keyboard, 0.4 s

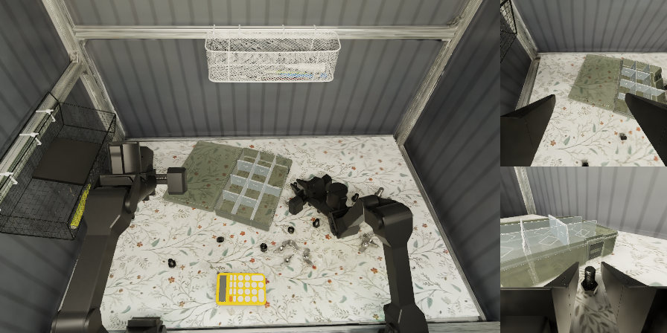R 163 854 620, -61 18 77, 78 0 62, 26. L -242 595 459, 0 65 76, 100 -1 1, 86. Camera 887, 0 77 63, 100 0 0

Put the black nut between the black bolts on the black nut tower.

R> d7 r22 s12
